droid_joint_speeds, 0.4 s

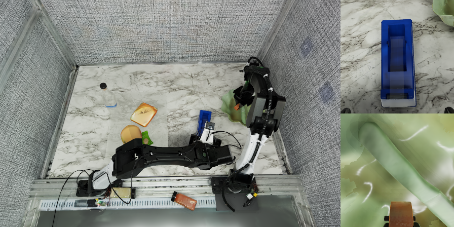R joints -13 121 99 -70 -3 42, 391 -386 68, -1 5 -100, -82 -56 -2, 18. L joints -83 128 104 -43 -51 -58, 191 -174 117, 80 -14 -59, -21 -98 -5, 83. Camera -167 -19 965, 50 0 -87, -2 -100 -1

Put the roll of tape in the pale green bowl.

[0.00, -0.01, 0.01, 0.00, 0.01, -0.01, 0.64, 0.01, 0.00, 0.00, 0.00, -0.01, 0.01, 0.10]
